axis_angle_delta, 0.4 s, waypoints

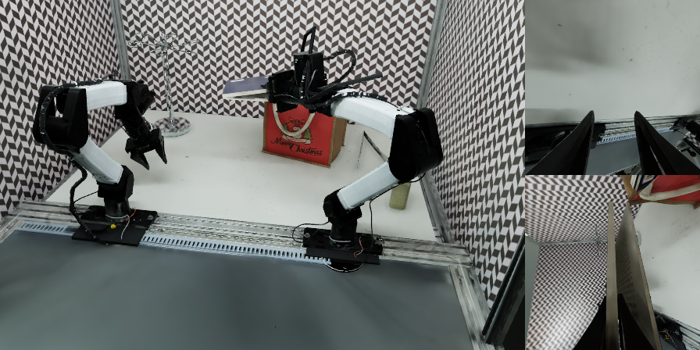R 229 -66 319, 68 71 -20, -13 -15 -98, 10. L 157 247 97, 15 -27 -95, 27 -91 31, 50. Camera -891 -226 733, 84 13 -52, 15 -99 1

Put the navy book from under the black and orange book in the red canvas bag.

right position: 3.0 -2.4 7.9; rotation: 0.88 0.47 -0.08 12.4; gripper: 0.0
left position: 0.0 0.0 0.0; rotation: 0.11 0.99 0.01 0.1; gripper: 5.0
